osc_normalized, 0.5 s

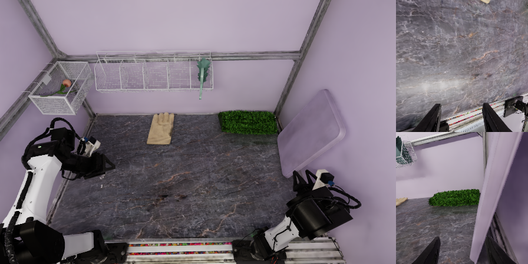R 247 -502 157, 99 13 -3, 12 -98 -16, 57. L 253 277 212, 27 -44 -86, 11 -87 48, 49. Camera -127 -72 895, 63 -1 -77, -2 -100 0

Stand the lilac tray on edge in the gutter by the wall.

[-0.036, 0.104, 0.028, -0.004, 0.003, -0.099, -0.27, 0.000, 0.000, 0.000, 0.000, 0.000, 0.000, -0.10]
